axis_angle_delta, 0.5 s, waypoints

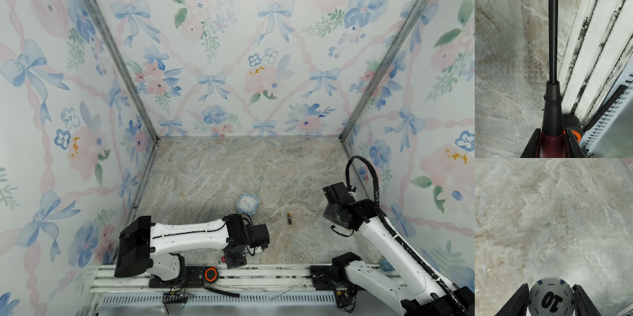R 192 -317 129, 36 -31 -88, -54 -84 7, 39. L 51 91 96, -2 5 -100, -98 -22 1, 21. Camera -122 73 875, 63 0 -77, 0 -100 0

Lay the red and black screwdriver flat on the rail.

right position: -1.9 -5.0 1.0; rotation: 0.18 -0.28 -0.94 11.0; gripper: 3.3
left position: -5.0 -5.3 -2.8; rotation: -0.15 -0.04 -0.99 12.6; gripper: 1.7
